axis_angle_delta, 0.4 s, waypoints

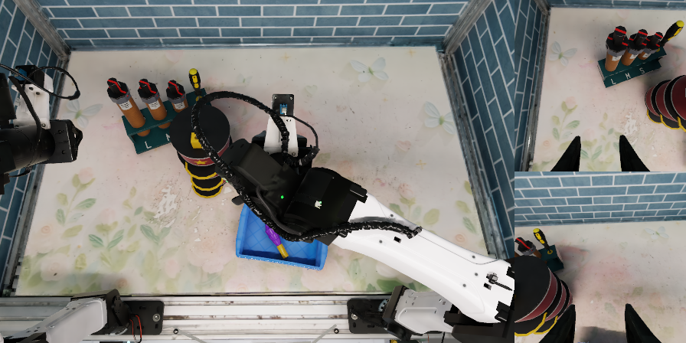R 297 -45 292, 85 -2 -53, -2 -100 0, 45. L 302 331 294, 57 1 -82, 4 -100 1, 38. Camera 10 -12 845, 37 1 -93, 0 -100 -1

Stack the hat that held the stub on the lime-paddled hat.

right position: 0.7 -7.8 0.5; rotation: -0.58 -0.67 0.46 1.9; gripper: 4.5
left position: 0.0 0.0 0.0; rotation: 0.53 -0.07 0.84 0.1; gripper: 3.8
